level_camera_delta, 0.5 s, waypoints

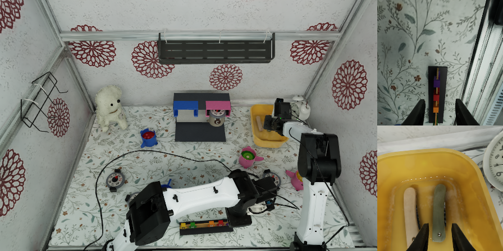R 410 841 718, 15 71 69, 98 -1 -21, 32. L 158 786 248, 8 100 0, 11 -1 -99, 36. Camera 897, 0 77 64, 100 0 0

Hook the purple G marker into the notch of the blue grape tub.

R500502501500500500501 L492525502500505509499
